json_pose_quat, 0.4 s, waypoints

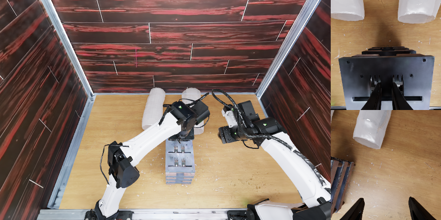R 294 -209 222, 46 12 -88, 25 -97 0, 62. L 287 0 211, 28 4 -96, -1 -100 -4, 12. Camera -111 57 890, 63 0 -78, 0 -100 -1
{"right": {"position": [0.294, -0.209, 0.222], "rotation": [0.031, -0.961, -0.124, -0.246], "gripper": 0.062}, "left": {"position": [0.287, 0.000, 0.211], "rotation": [0.020, -0.989, 0.007, -0.143], "gripper": 0.012}}

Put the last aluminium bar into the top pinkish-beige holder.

{"right": {"position": [0.293, -0.209, 0.223], "rotation": [0.027, -0.961, -0.122, -0.246]}, "left": {"position": [0.285, -0.001, 0.208], "rotation": [0.022, -0.990, 0.010, -0.137], "gripper": 0.000}}
